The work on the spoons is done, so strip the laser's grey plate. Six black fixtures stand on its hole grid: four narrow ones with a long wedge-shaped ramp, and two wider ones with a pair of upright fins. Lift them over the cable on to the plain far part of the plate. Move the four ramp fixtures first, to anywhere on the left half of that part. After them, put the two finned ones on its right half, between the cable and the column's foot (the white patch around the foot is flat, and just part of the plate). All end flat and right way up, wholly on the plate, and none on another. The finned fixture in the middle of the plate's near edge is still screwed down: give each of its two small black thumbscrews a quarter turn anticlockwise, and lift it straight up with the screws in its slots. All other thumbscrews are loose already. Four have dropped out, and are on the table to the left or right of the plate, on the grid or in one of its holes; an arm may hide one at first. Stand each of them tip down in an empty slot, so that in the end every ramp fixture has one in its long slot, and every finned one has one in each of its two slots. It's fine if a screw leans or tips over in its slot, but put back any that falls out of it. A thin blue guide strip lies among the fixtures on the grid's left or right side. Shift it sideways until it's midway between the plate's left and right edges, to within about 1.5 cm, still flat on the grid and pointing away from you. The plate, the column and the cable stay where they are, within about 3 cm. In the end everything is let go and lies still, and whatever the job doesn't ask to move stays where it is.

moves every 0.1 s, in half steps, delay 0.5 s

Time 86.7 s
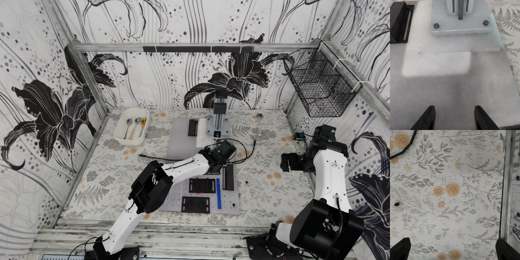C549 R597676350501595533600500496091 L524702385508566574599502487045

L527458450506496494500
L523464456506496494500
L520470459504494494500
L520470466505494496500
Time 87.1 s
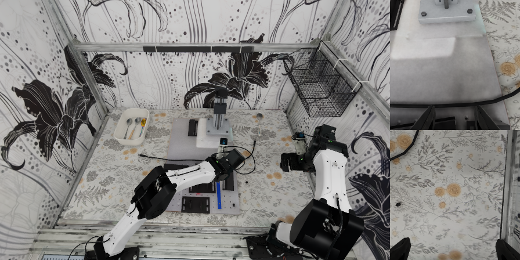C549 R597676350500594533600501496091 L530702375508566574599503487045

L513472476505496496500
L508486480506496498500
L501500485
L501504485
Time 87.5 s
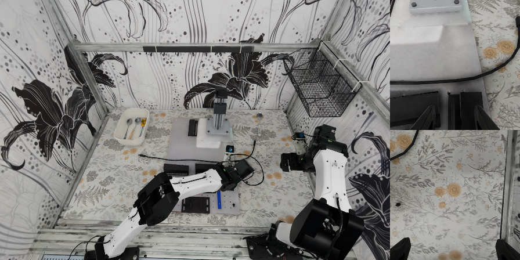C549 R597676350500594533600501496091 L535701366510566574599501486045

L499508485
L502510482
L501508485
L499510490
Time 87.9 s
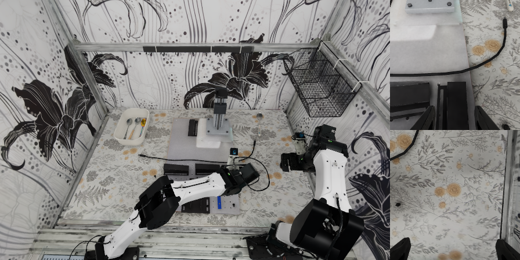C549 R597676350500594533600501496091 L539698362512565575599499486045

L496510495
L496508499
L496506499
L496504499
